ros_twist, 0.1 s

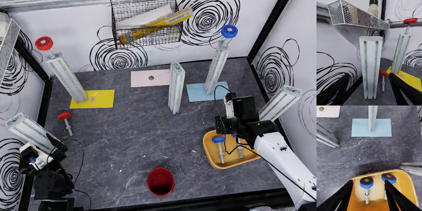R 348 -260 141, 52 4 -85, 7 -100 0, 68. L 231 418 237, 74 67 4, 67 -75 1, 89. Camera 15 4 865, 50 1 -87, -1 -100 -1

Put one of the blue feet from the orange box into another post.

right_twist: {linear: {x: -0.047, y: -0.001, z: -0.035}, angular: {x: -0.02, y: 0.30, z: -0.01}}
right_gripper: {position: 0.070}
left_twist: {linear: {x: 0.000, y: 0.000, z: 0.000}, angular: {x: 0.00, y: 0.00, z: 0.00}}
left_gripper: {position: 0.090}
